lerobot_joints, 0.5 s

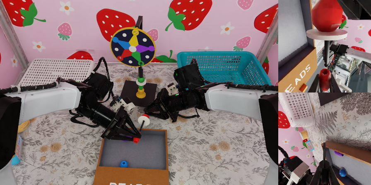R joints 24 104 65 -13 -40 61, 355 -29 122, 17 79 -59, -29 -53 -79, 14. L joints -27 104 68 -42 61 -25, 241 16 143, -31 -83 -46, 3 -49 87, 18. Camera -119 0 714, 69 1 -73, 1 -100 0
{"right_j1.pos": 24.1, "right_j2.pos": 103.7, "right_j3.pos": 65.1, "right_j4.pos": -12.8, "right_j5.pos": -40.2, "right_j6.pos": 60.7, "right_grip.pos": 15, "left_j1.pos": -26.9, "left_j2.pos": 103.5, "left_j3.pos": 68.0, "left_j4.pos": -42.5, "left_j5.pos": 61.4, "left_j6.pos": -25.2, "left_grip.pos": 18}

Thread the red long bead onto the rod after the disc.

{"right_j1.pos": 24.6, "right_j2.pos": 103.6, "right_j3.pos": 64.9, "right_j4.pos": -12.5, "right_j5.pos": -40.2, "right_j6.pos": 63.1, "right_grip.pos": 0, "left_j1.pos": -26.0, "left_j2.pos": 103.4, "left_j3.pos": 67.8, "left_j4.pos": -42.2, "left_j5.pos": 61.3, "left_j6.pos": -25.2, "left_grip.pos": 11}
